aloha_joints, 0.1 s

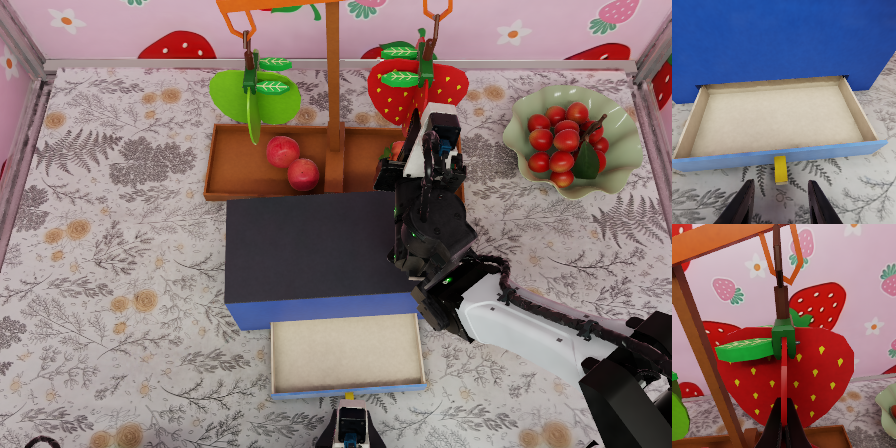R joints 38 98 51 52 40 4, 433 -102 271, 100 -4 7, -3 -99 -13, 3. L joints -100 116 66 -53 -61 -105, 94 -18 63, 88 -3 -48, -4 -100 0, 40. Camera 5 -6 867, 43 1 -90, 0 -100 -1
[-1.742, 2.032, 1.159, -0.931, -1.063, -1.833, 0.41, 0.668, 1.702, 0.886, 0.910, 0.703, 0.070, 0.03]

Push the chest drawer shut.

[-1.742, 2.032, 1.159, -0.931, -1.063, -1.833, 0.42, 0.640, 1.737, 0.926, 0.901, 0.671, 0.072, 0.00]
